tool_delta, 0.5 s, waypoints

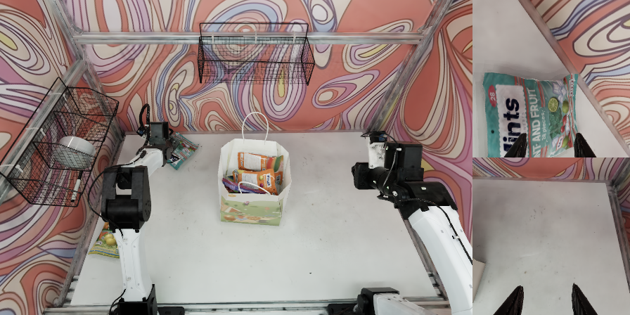R 358 606 457, 0 65 76, 100 -1 1, 39. L -271 785 717, -11 65 76, 58 -57 58, 39. Camera 880, 0 77 64, 100 0 0

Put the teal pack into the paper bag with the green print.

R500500500500500500501 L485507533526504540501
